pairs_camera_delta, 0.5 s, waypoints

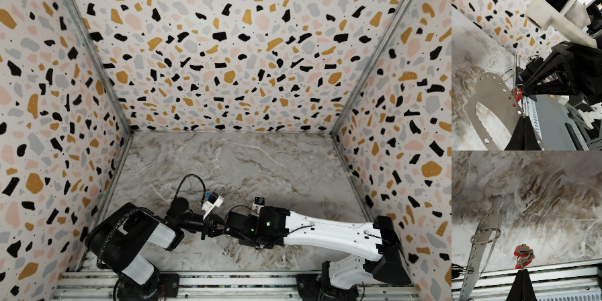R 89 283 718, -3 37 93, 99 16 -3, 2. L 15 266 733, 98 16 -7, -9 9 -99, 2. Camera 875, 2 -64 -76

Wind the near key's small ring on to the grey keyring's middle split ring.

R: position x=-2 y=-7 z=+1 rotation rx=+2.2 ry=+0.5 rz=+1.8 grip=-2 | L: position x=+21 y=+5 z=+7 rotation rx=-8.5 ry=-3.2 rz=-0.4 grip=-2
